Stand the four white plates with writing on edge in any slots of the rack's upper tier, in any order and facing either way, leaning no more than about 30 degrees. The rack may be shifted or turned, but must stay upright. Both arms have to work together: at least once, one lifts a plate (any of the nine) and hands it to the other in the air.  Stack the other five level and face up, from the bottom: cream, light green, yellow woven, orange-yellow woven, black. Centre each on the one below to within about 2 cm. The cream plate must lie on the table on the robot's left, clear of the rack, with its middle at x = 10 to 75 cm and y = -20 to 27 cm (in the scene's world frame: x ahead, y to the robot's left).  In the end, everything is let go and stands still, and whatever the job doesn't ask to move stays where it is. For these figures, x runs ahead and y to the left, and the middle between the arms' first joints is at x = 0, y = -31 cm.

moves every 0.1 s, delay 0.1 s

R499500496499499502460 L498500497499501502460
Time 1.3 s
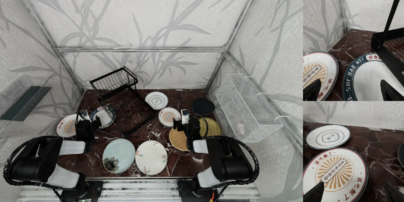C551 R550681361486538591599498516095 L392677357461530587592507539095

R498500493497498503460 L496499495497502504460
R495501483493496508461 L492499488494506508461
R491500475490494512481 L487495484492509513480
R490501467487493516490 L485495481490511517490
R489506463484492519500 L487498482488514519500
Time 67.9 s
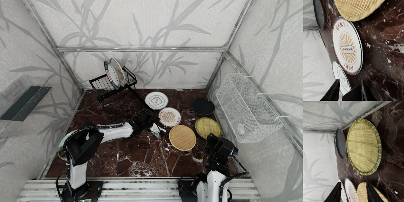C551 R589674324528554580491584446039 L511682355560562551454578458033

R494539486489499512500 L499512496499505503500
R494539486488499512500 L499512496499505503500
R495540486488500512500 L499512496499505503500
R495540485488500513500 L499512496499505502500
R492539485488500513500 L499510496499504502500
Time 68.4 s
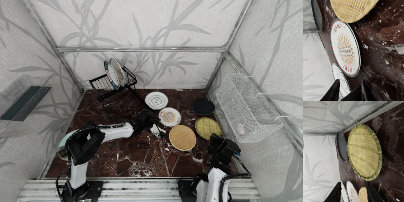C551 R593675324528552581490585448039 L511684355560563549451578460033

R489539485487499512500 L499509497499504502500
R486538485487499512500 L499508496499503502500
R486539485487499512500 L498508497499503502500
R487539484487500512500 L498508497499503501500
R487539484486500512500 L498508497499503501500
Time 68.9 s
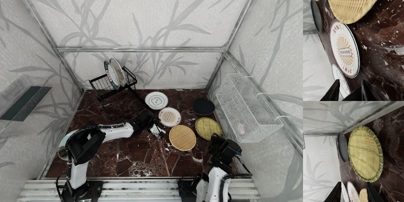C551 R594675324527552581490585449039 L512684355560563549451578461033

R488536485487500512500 L499508496499503501500
R489529487489500510500 L498507496
R491522489491500508500 L497506497
R492515491494500506500 L497505498
R495510494496500504500 L498503500
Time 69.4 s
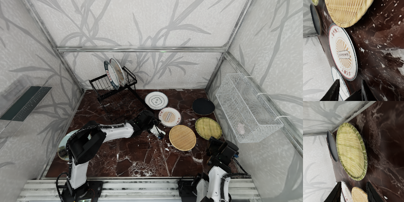C551 R591682322523560576483580442039 L512686354562564546449577462034

R497506496497500502500 L498501501
R498503498
hold
hold
R501499501
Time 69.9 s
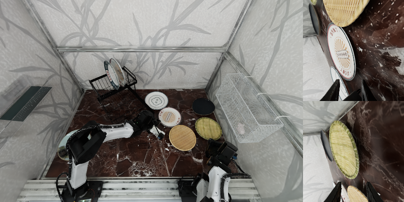C551 R590685320521564574481577439039 L511686354561564546449577462034

R501498501
R501498501
R501498501
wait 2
R501498501
R501498501
R501499501 L501503502
L502506504
R502498501 L506515510
R501498501 L508522516
R501498501 L517517522
L525506527
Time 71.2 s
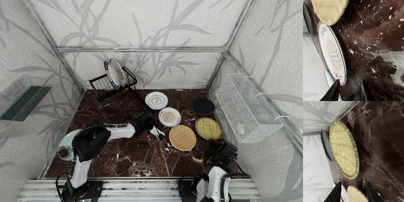C551 R590685320521564574481577439039 L512694356560566546448575460033

R502502502 L528498525
R502505504 L525500519
R503513508 L515500510
R503520510 L508500503
R503522515 L504500500498500502466
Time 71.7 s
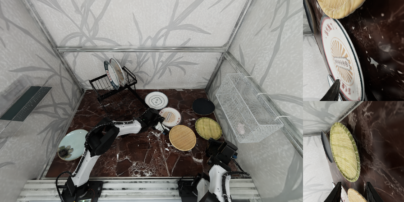C551 R591687321521564574481577439039 L520694365562563548450578462033

R506516519 L504500499499500502466
R507505517504501499500 L505497501500500500486
R509496518505502498500 L501504499498500502495
R507495517504502499500 L498507498498500503495
R506496518503502500500 L499508498498500503495
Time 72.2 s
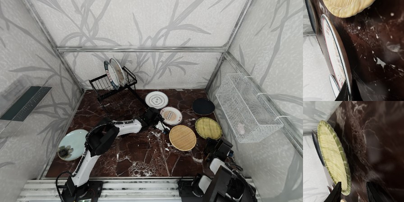C551 R592694326520566573481575437039 L521693365562562548450578463005

R507496516503502500500 L498508498
R506496514 L498508498
R505496513 L497509498
R505497513 L497510498
R505497513 L497511498
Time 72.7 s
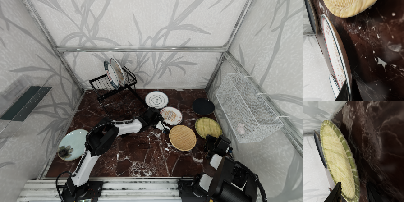C551 R594694331520565573482576438039 L521693366562562548450578463005

R504497511 L497511498
R502497508 L497511498
R502497505 L497511498
R502497504 L497511498
R501498504 L497510497
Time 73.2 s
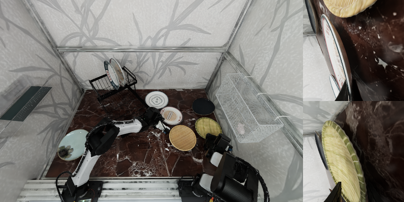C551 R594694333521564574482577438039 L521693366562562548450578463005

R501498504 L496510497498499502495
R501498503 L496510497498499502495
R500499502 L496509496498500502495
L496509496497500502495
L496508496498500502495
